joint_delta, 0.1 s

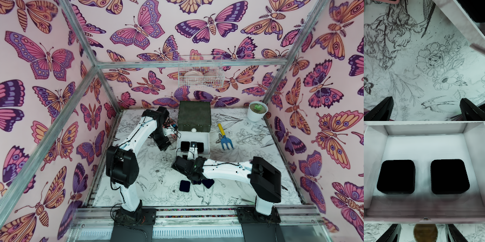R joints 67 106 72 -35 45 64, 268 13 111, 74 -5 -67, -9 -100 -2, 56. L joints -19 107 97 -79 -1 35, 335 188 154, 2 0 -100, -81 -59 -2, 82. Camera -105 61 898, 63 0 -78, -1 -100 -2

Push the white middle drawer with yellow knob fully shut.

R450516492630510405499 L500500500500500500501
